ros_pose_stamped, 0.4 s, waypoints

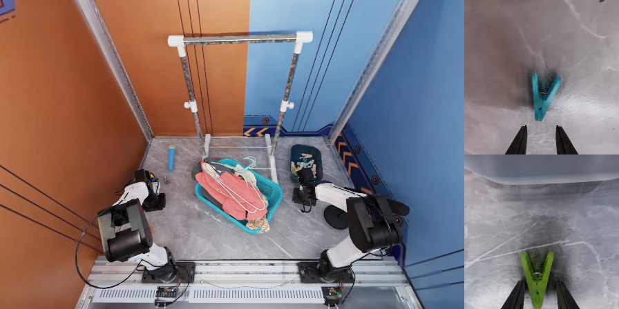R 308 -277 14, 30 -9 -95, -27 -96 1, 33. L 258 404 35, 14 3 -99, 17 -99 -1, 29. Camera -127 57 878, 64 0 -76, 0 -100 0
right_pose: {position: {x: 0.3079, y: -0.2767, z: 0.0143}, orientation: {x: 0.979, y: -0.132, z: 0.156, w: 0.026}}
right_gripper: {position: 0.0325}
left_pose: {position: {x: 0.2585, y: 0.4040, z: 0.0349}, orientation: {x: -0.994, y: -0.084, z: -0.069, w: 0.010}}
left_gripper: {position: 0.0292}

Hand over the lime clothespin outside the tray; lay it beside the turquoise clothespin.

right_pose: {position: {x: 0.3121, y: -0.2755, z: 0.0093}, orientation: {x: 0.977, y: -0.132, z: 0.163, w: 0.021}}
right_gripper: {position: 0.0323}
left_pose: {position: {x: 0.2539, y: 0.4017, z: 0.0764}, orientation: {x: -0.994, y: -0.080, z: -0.077, w: 0.003}}
left_gripper: {position: 0.0299}
